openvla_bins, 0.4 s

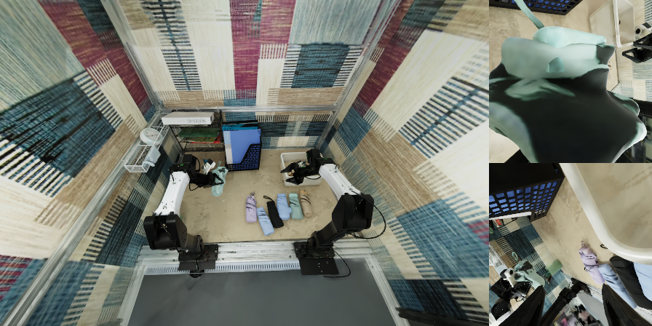R 239 75 835, -72 26 64, 52 82 25, 63. L -140 107 770, 71 27 65, 70 -27 -66, 46. Camera 889, -1 -63 -78

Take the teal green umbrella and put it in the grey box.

110 140 118 154 98 125 181 161 128 127 139 161 110 94
